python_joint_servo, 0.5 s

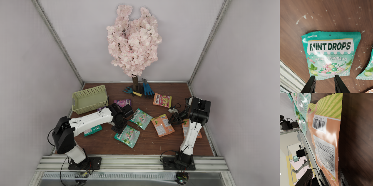R joints -21 132 84 -93 -39 -57, 268 -294 35, -34 81 -48, 8 -48 -87, 47. L joints -51 96 75 -69 0 -112, 187 73 99, -1 0 -100, 87 -49 -1, 31. Camera -125 -71 871, 65 2 -76, 1 -100 -2
right.servo_j([-0.368, 2.305, 1.464, -1.626, -0.684, -0.996])
right.gripper.move(0.047)
left.servo_j([-0.896, 1.683, 1.313, -1.205, 0.006, -1.951])
left.gripper.move(0.031)

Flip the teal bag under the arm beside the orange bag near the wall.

right.servo_j([-0.279, 2.193, 1.338, -1.439, -0.730, -0.911])
right.gripper.move(0.046)
left.gripper.move(0.030)
